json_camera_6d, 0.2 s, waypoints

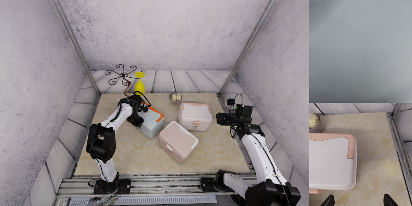R 416 80 797, 3 -15 99, 100 4 -3, 62. L -119 147 882, 6 58 81, 77 49 -40, 43. Camera 900, 1 -65 -76
{"right": {"position": [0.416, 0.080, 0.797], "rotation": [0.040, -0.987, -0.153, 0.999, 0.044, -0.027], "gripper": 0.062}, "left": {"position": [-0.119, 0.147, 0.882], "rotation": [0.635, -0.649, 0.418, 0.770, 0.493, -0.405], "gripper": 0.043}}

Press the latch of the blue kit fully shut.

{"right": {"position": [0.415, 0.080, 0.797], "rotation": [0.039, -0.987, -0.154, 0.999, 0.044, -0.025], "gripper": 0.062}, "left": {"position": [-0.117, 0.154, 0.886], "rotation": [0.628, -0.657, 0.417, 0.776, 0.484, -0.405], "gripper": 0.039}}
